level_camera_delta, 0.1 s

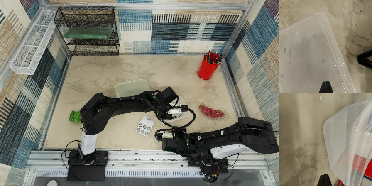R 186 884 337, -4 60 80, -3 -80 60, 0. L 153 826 398, 48 86 16, -5 20 -98, 0. Camera 925, -1 84 54, 100 1 0

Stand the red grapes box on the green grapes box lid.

R503500500501501498500 L508468505504500492500
